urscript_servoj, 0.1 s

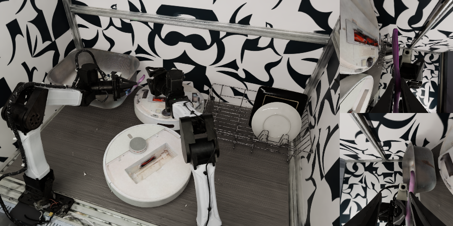R joints 31 127 100 25 -27 91, 525 88 269, 55 84 -3, -2 -2 -100, 54. L joints -2 103 64 31 53 -89, 472 138 237, 53 -84 -10, 15 -2 99, 12. Camera -285 -271 892, 68 23 -69, 31 -95 0
servoj([0.5342, 2.2162, 1.7539, 0.4391, -0.4641, 1.5810]) # right
rq_move(102) # right
servoj([-0.0413, 1.7973, 1.1241, 0.5439, 0.9311, -1.5596]) # left
rq_move(222) # left

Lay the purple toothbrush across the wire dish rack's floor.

rq_move(103) # right
servoj([-0.0605, 1.7450, 1.1088, 0.6557, 0.9050, -1.5885]) # left
rq_move(254) # left
